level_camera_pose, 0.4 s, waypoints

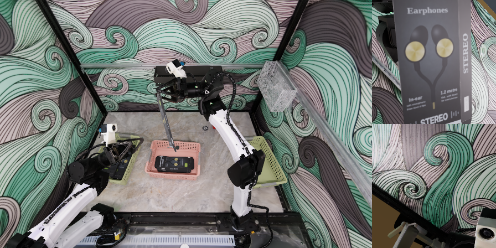R -96 347 443, -96 -12 -26, -25 80 54, 58. L -184 471 318, 87 -43 25, -17 -72 -67, 81. Camera 883, 0 76 65, 100 1 0
R476587361404488474475580554058 L454618330587457525483428433081

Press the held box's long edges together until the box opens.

R476587361404488474475581554052 L470613331587457525483428433094
